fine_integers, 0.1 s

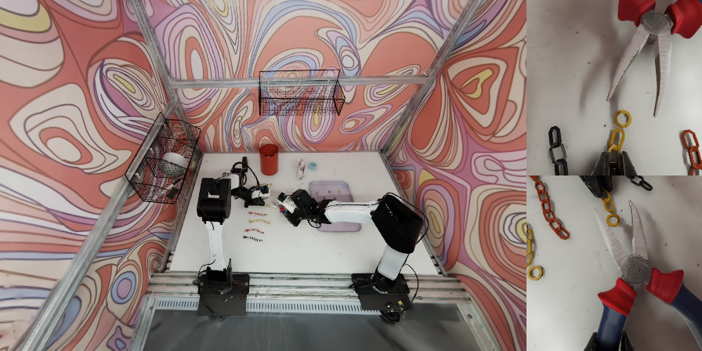R 286 36 40, 37 47 -80, 79 -61 1, 16. L 363 153 16, -4 -70 -71, -100 6 1, 9. Camera -154 115 880, 63 3 -78, 0 -100 -4
28581,3551,4002,-24578,-12193,-8280,1611,36333,15340,1577,17052,-17999,6984,860

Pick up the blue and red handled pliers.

29345,3375,8406,-24550,-11446,-9077,147,36317,15340,1562,17053,-17987,6968,540
